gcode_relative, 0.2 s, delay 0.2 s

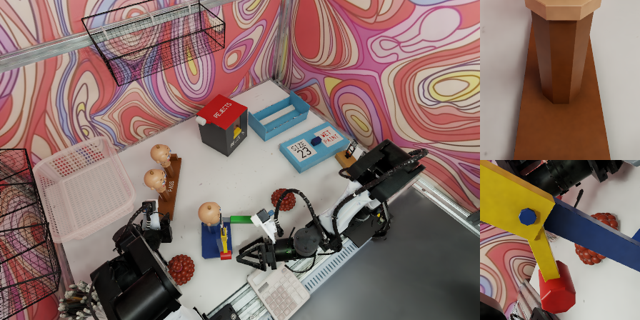R 97 114 105, 51 84 -18, 35 -39 -85, 55. L 373 248 31, 72 -51 -46, -57 -82 1, 36. Camera -49 218 805, 48 -33 -81, -59 -81 -1

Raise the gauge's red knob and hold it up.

T1 G91 G1 X-0.3 Y0.2 Z0.0 A0.0 B0.0 C0.0 S56.2
T2 G91 G1 X0.0 Y0.0 Z0.0 A0.0 B0.0 C0.0 S0.0
